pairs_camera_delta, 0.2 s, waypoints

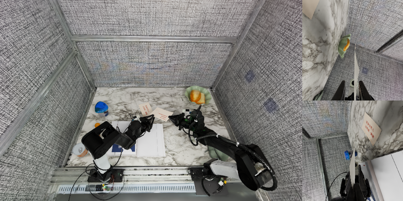R 127 112 828, -76 -25 60, 17 82 55, 1. L 11 116 865, 62 -52 59, -16 -82 -55, 20. Camera 868, 2 -64 -77

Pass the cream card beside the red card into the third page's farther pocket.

R: position x=-5 y=+2 z=+0 rotation rx=+0.5 ry=-0.9 rz=-1.8 grip=-1 | L: position x=-31 y=+20 z=-22 rotation rx=-0.5 ry=-0.8 rz=+2.6 grip=+1
